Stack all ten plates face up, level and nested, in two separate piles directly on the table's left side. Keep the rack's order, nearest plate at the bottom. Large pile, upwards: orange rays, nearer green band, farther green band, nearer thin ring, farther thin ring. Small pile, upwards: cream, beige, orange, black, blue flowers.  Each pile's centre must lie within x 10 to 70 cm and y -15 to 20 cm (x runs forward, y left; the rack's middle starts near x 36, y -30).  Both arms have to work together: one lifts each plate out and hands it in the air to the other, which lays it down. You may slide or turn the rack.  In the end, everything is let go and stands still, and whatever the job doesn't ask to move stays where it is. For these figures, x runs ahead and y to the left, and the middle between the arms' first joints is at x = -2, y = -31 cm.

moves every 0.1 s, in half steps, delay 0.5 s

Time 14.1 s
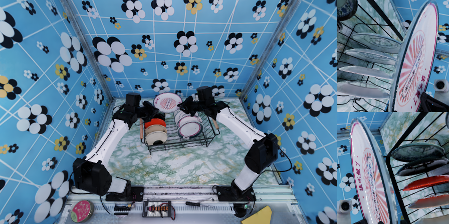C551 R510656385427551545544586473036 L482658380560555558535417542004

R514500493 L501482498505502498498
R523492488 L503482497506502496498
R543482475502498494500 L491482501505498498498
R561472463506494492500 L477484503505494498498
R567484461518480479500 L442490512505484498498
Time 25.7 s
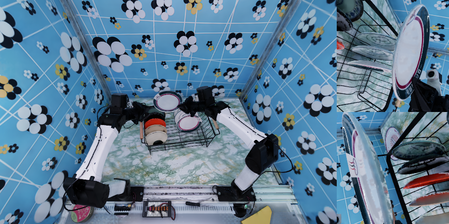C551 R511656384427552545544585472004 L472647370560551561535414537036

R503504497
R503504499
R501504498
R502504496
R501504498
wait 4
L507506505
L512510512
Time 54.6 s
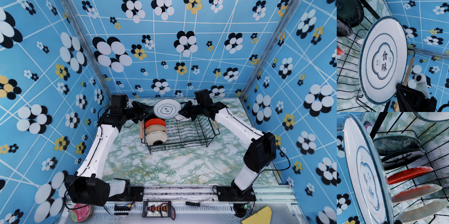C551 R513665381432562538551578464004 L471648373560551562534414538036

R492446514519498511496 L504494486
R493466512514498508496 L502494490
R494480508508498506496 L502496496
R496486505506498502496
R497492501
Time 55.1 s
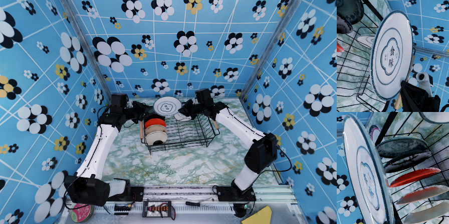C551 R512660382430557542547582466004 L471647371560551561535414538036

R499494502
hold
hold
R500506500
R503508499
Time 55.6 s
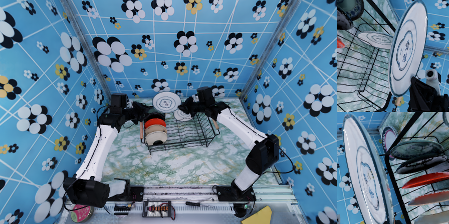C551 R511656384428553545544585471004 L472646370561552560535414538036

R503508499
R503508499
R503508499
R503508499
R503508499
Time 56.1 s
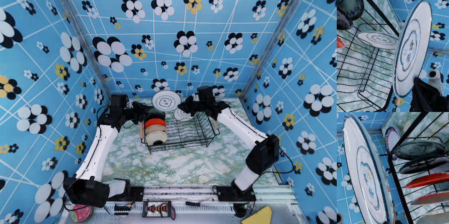C551 R511655384427552545544586473004 L472646370561552560535414538036

R501508498
R501508498
R500506500
R502506501
R500506500
R500504500
R500504500
R500504500 L504504506
R500504500 L509510510501498503500
R500504500 L521522527
R502504501 L530536541501498503500
R500504500 L532550553498494504500
R500504500 L528558556498492504500
R500504500 L522552546498492504500
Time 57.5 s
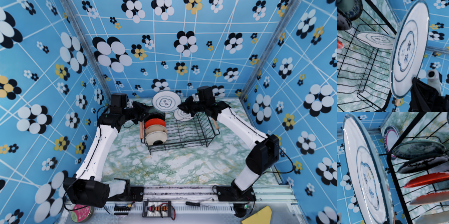C551 R511655384428552545544585472004 L472646370561551560535414536036

R500504500 L514544539498492504500
L505534528497492503500
R500504500 L500532520497492503500
L496530514495492502500
L496528509495494502500
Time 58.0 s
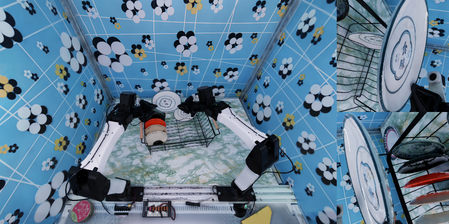C551 R511655384428552545544585472004 L481650377563550560537413533036

L495532507492494503464
L495532507492494503464
R499506497 L498524506496496500486
R496508494 L500516504
R496508494 L500514504
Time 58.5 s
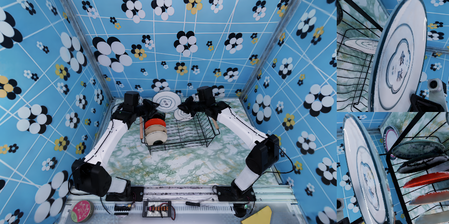C551 R511655384428552545544585472004 L482652380561549562537413532025

R496506494 L498510504
R494502493497496501534 L498508504
R493502495497496501534 L499508502
R495504496497498501524 L499504502
R504506502 L499484502
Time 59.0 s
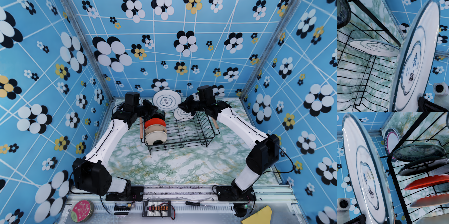C551 R512655385428552546544585472004 L482654381560551562536414535004

R505504504 L500478500505502498497
R505504504 L500478500505502498497
R505504504 L500480500505502498497
R514498497 L500480500
R523492492 L500480500
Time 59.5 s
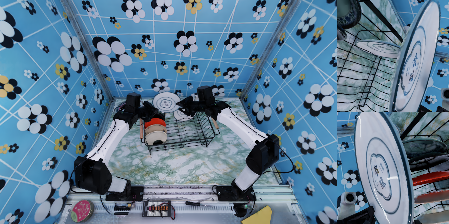C551 R511655384427551544544586473037 L481658381559553561537415538004

R543480481502498496500 L490482502505498498497
R560470471506494492500 L481484505503494497497
R565480480518482479492 L447490512503484497497
R559496490527468468492 L416494518502474496497
R543518506534454456495 L379500524502462496497
R537532516540446447500 L361508525500456496497
R532552522542442442500 L351518528498452495497
R533562520541438439500 L350522531498452495497
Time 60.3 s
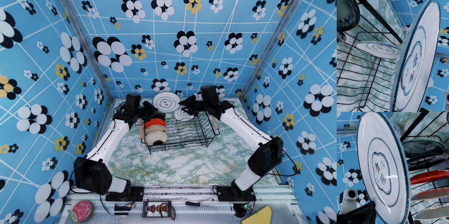C551 R517651382427551545546586477034 L479657382558553562537415538004

R535560519544438438500 L351522534500450496497
R535552519546436439500 L350522536500450496497
R538552518546436439500 L358536542498450495497
R541552522546438439500 L365552547496452494497
R544556523545440436500 L392572554498456495497
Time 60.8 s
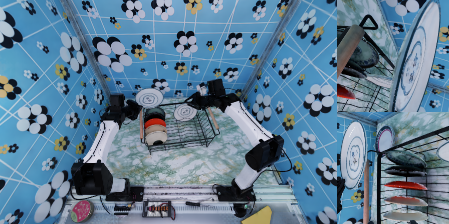C551 R524651388430559540569571515030 L451657388538552576525415546004

R546558524545440436500 L414586559502460496497
R546558524545440435500 L445610563503464497497
R547556527544440434500 L460626568503466497497
R548556529544442434500 L467632571505466498497
R548554531545442436500 L475626574507466499497
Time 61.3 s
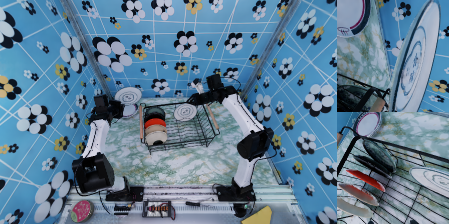C551 R529656394437568537572534560030 L424662395514553583509415552004

R548556529543442436500 L477606569511468500497
R549554532545442436500 L476590561513468501497
R538562538538450442500 L477560544514472502497
R530568541532456451500 L478540532514476502497
R517570536520470463500 L481518518513482501497
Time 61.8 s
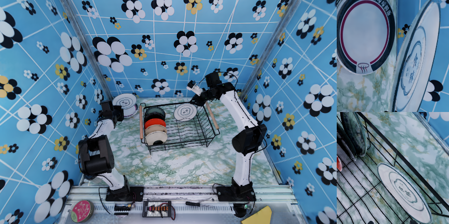C551 R535661401449575541549487586030 L418689406501557582499418557004

R512570529509482473500 L485508509511486500497
R509556519501492483500 L488508502506490501497
R512542512496498489500 L492514499503490499497
R512536503495500491500 L493518495501492498497
R513532501492500492500 L493520495499492497497
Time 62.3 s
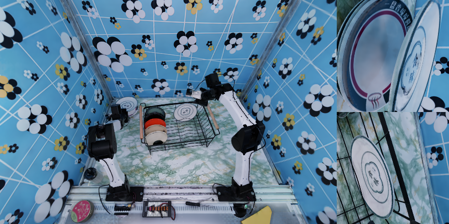C551 R539667407458577548513453587030 L416702415492555583495416554004

R512532498492502494500 L495518496498492499497
R512532497492502494500 L495516496
R511530496492502494500 L497508497
R509526495491502496500
R506520496493502497500
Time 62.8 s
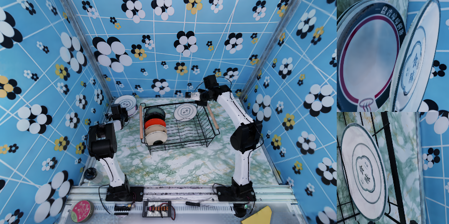C551 R539670410459577549507449586030 L415701416490552585494414551004

R504510495
R502500496
R502496496
R501496498
R500494500
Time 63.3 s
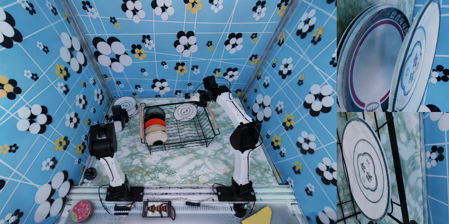C551 R540673410461579547506451587030 L414703415488553584492415552004

R500496500
R500496500
R500496500
R500496500
R500496500
R500496500
R500496500
R498496499
R498496499
R498496499
R500496500
R496504505 L501508498500502500497
R489514511 L502516496499504497497
R481532520 L503534493497508497497
R477548529500502500500 L504550491495510496497
R473560532 L506556492495510496497
R471568533 L501554492495508496497
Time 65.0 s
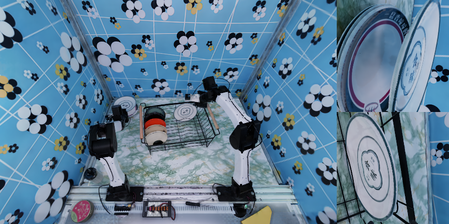C551 R540674410462580546507453588030 L414703415487553584492415552004

R472556519498500499484 L500536496
R477542508501500498484 L497518501
R484524491504500500491 L497506503
R488508477506498501500 L497504503
R490494467506498501500 L496508500
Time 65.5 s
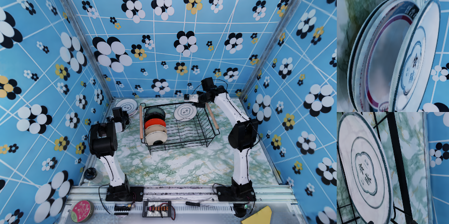C551 R538680414462580547508453588030 L416711413492556582492417556004

R488474473508498501500 L496510498
R486470487510498502485 L496512498500502500514
R486474496508498501485 L496510498500502500510
R490482498506498501495 L499510497498500499507
R490482498506496501495 L501518494
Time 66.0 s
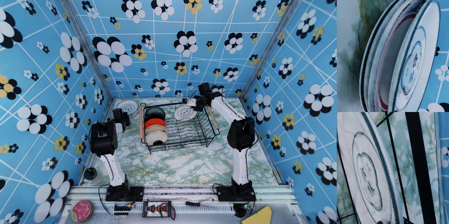C551 R538689411464581546509454588014 L416712414493555583493417555004

R490482498506496501495 L504520491493500497500
R488482497506496501495 L504520491493500497500
R490482498506496501495 L503514493494500498500
R492474499505496504495 L502512494490500498500
R496468500503496508495 L500510496486500498500
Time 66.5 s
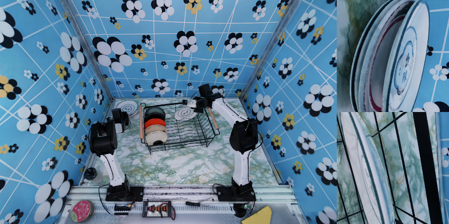C551 R537687410463580547509453588005 L415710415493552585493415552014

R502442501502496520495 L500506496476500496500
R508418501500496530495 L499496502469500496500
R509392499497500542495 L501490492469500496500
R509374499493502551495 L502482479471500496500
R496374494485516556495 L505466463483500499500
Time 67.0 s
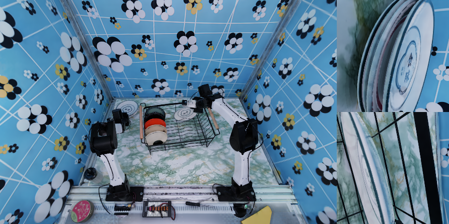C551 R537687410464580548509452587005 L415713413494556583493417555014

R483384488475526559495 L507442453491500501500
R474402480461536560495 L507410444504500502500
R468418473452542560495 L507396438510502502500
R467428475446548560495 L514392428510510502523
R465438476442550560495 L520390424508520501523
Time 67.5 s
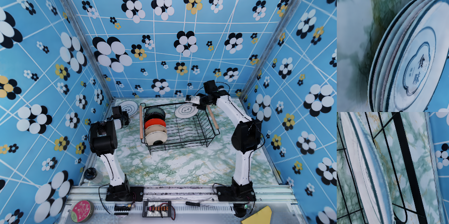C551 R541676411453575546519458589005 L416713412495568573491427568014

R458448471441552562495 L534390415503532499512
R451460468441552562495 L545390406500542500500
R445472461439552561495 L558396401496550498500
R441462460445554563495 L565398399494554498500
R440448463451556564495 L587402409496556498500
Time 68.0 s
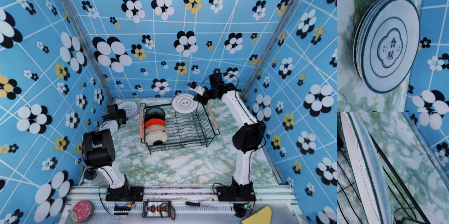C551 R537661406443570543556495583005 L417689402498559581495419559036

R438440467455556565495 L606410415497556497500
R437438473457556564495 L633430422497556497500
R439442476457558564495 L650442429497556497500
R440444478457558564495 L657448432497554497500
R441444481457558564495 L652442435501550498500
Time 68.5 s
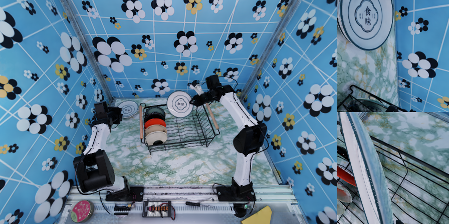C551 R530664397439571535575537554005 L424668389517555582509417554036

R445442487461558561495 L640438438503546499500
R449440491464558559495 L633436439503542499500
R460440502474550550495 L600448449503532499500
R469440511485540541495 L572460459501524498500
R482440523499528532495 L535478469498512499500
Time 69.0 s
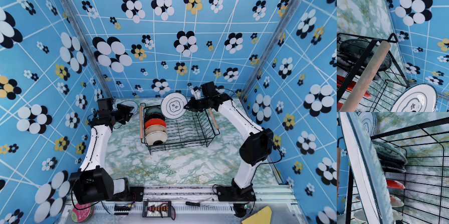C551 R519663386432565534571570506005 L451656379545553572526416547036

R490444528508518523495 L517484477
R493446527514510517495 L508486482
R492446525518506514495 L505488483
R492446523520504513495 L505486483
R492448523521502511495 L505486483
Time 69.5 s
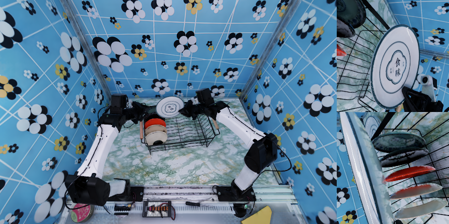C551 R512662381430560538552580469005 L470648373560551562535414537036

R493452521519500511495 L504486485
R494460515516500509495 L503490488
R495472511511500505495 L501494492
R499478508507500503495 L500498496
R499486506 L500500500
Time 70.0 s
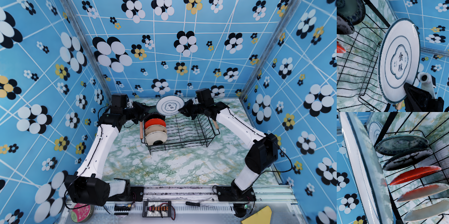C551 R512660382429557541547582467005 L471648372560552561535414538036

R500488504
R501492503
hold
hold
hold
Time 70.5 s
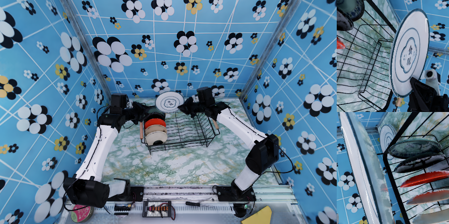C551 R511657384428553544544585471005 L471647370561552560536414538036

hold
L508504508
L514508513502500496500
L534522528504500495500
L546536544506498492500
L553554555503496493500
L549560564501492492500
L537548561503492493500
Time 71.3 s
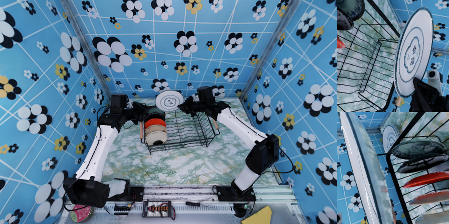C551 R511656384427552545544585472005 L472646370561551560535414537036

L529536554506492496500
L515524541505492498500
L509522530504492500500
L501522522502492501500
L499526517499494502500
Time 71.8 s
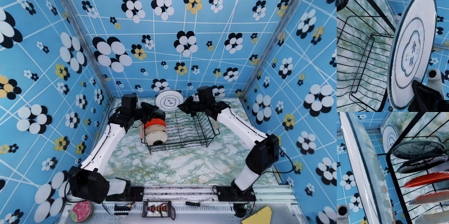C551 R511656384427552545544585472005 L484653376566547559531412535036

L496530514497494503464
L496532514496494505464
R499506497 L496526514498496504486
R496512494 L497520512
R496512494 L498518510
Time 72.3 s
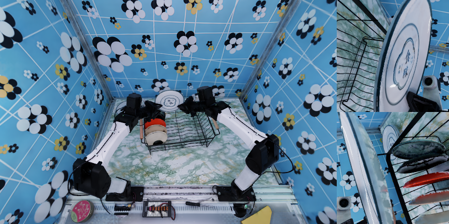C551 R511656384427552545544585472005 L486652380566543562528410532036

R496510494 L499518508
R494510493496498500533 L497516507
R492508492496498500533 L495514507
R494508493496498500523 L497510503
R499510497 L499486497
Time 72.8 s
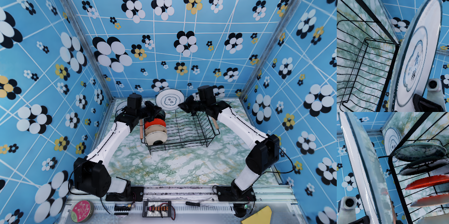C551 R512654385428552547544586473005 L486654381566543561527410534005

R498506499 L502482496
R498506499 L502482496
R509500495 L502482496
R518494488 L502482496
R533484475502496496500 L490484498503498497497
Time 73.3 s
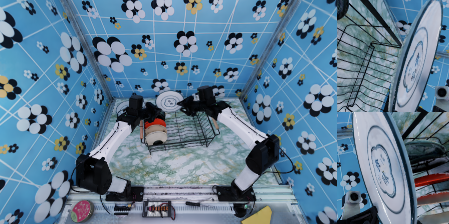C551 R512655384428552545544585473037 L486659382563547562530412536004

R549474462505492493500 L476486501503494499497
R540484458519480482494 L441490510501482498497
R525508461528470471494 L410496518500474500497
R502550466534460456500 L371496527500462500497
R487578468539454445500 L353494533502456501497
R477584466545450441500 L347492532502456501497
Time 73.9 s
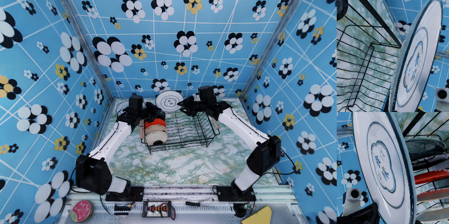C551 R513651381426551544544586475037 L485658382563547562530412536004

R476588470548448438500 L345494532502456501497
R482592477549450436500 L348496530502456501497
R484596482550450434500 L347496532501456503497
R484596482551450433500 L355504538501458503497
R484590482553450433500 L358510546501458503497
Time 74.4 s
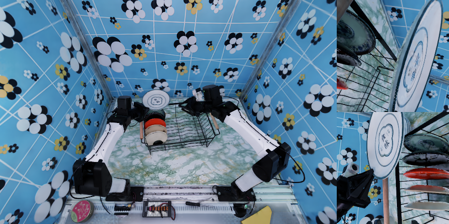C551 R512647373423550540559580512032 L460660387545550574522414545004

R486584483554450434500 L384526557504460502497
R487578486556450435500 L404534566508464501497
R486574487558450436500 L436552577514468502497
R485574489558450436500 L456574583515468500497
R487574490557452437500 L468596584515468500497
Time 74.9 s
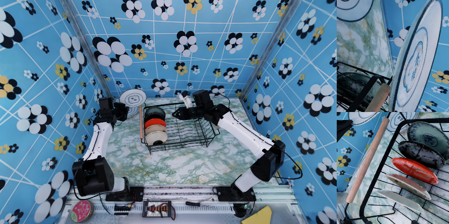C551 R504655366427560534566548558032 L430665391519555581510417554004

R489572491558452436500 L476602586516468498497
R489574491556452435500 L480584583518472499497
R489576491556452435500 L477564579522472499497
R487582501550458439500 L475528568524476499497
R487582510545464445500 L478508556526478500497
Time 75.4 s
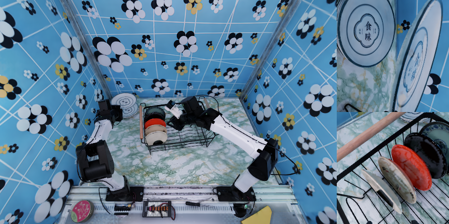C551 R496662359434567534547502588032 L417684402501559581501419559004

R492578523531478459500 L483486540522484499497
R496574529520490469500 L487474531520488498497
R506560527509498478500 L490474524518492499497
R511554520504502480500 L491478522516494498497
R516550513499504482500 L491482520514494497497
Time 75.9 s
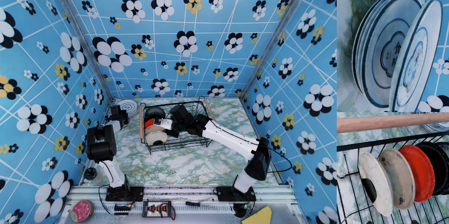C551 R489669354442571539513461591032 L416705411492560580495420560004

R517550512499504482500 L494484519512494497497
R515550511496504483500 L494488515510496498497
R517552512496506483500 L495490511507496499497
R516546509496504485500 L497490507
R515534504497504488500 L498492506
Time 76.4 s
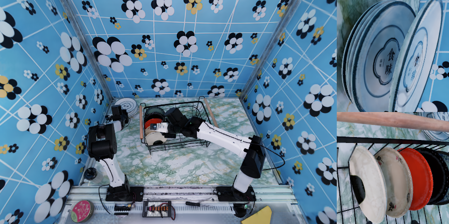C551 R487672356443571542504451587032 L415703413489556582494417556004

R514518502497502492500 L500496504
R511508500 L501498503
R506506501
R503504499
L501496503
